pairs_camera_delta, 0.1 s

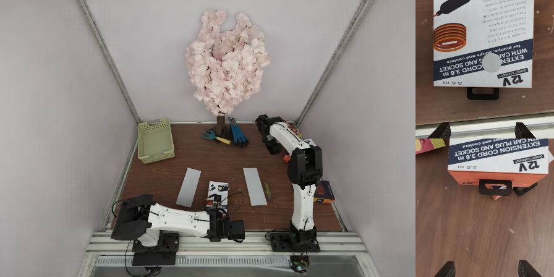R 376 59 941, 49 46 74, 21 76 -62, 59. L 35 367 746, 5 28 96, 99 10 -8, 59. Camera 887, -2 -64 -77

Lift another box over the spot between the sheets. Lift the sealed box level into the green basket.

R: position x=+23 y=-8 z=-6 rotation rx=-0.8 ry=+2.9 rz=-0.4 grip=+1 | L: grip=+1
